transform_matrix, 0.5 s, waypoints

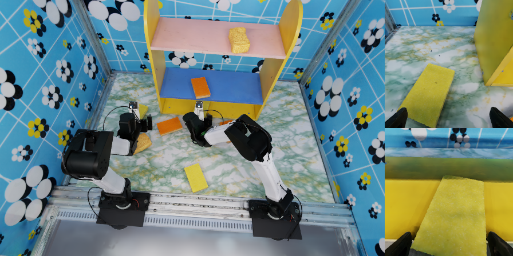R 442 19 27, 91 -3 -40, -3 -100 1, 89. L 376 302 79, 91 4 -41, 3 -100 -1, 94. Camera -175 25 871, 53 2 -85, 6 -100 1
right matrix: 0.404 -0.025 0.914 0.442 -0.002 -1.000 -0.027 0.019 0.915 0.009 -0.404 0.027; gripper: 0.089
left matrix: 0.412 0.033 0.911 0.376 0.002 -0.999 0.035 0.302 0.911 -0.013 -0.411 0.079; gripper: 0.094

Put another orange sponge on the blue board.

right matrix: 0.593 0.272 0.758 0.342 0.194 -0.962 0.193 -0.033 0.781 0.032 -0.623 0.049; gripper: 0.090
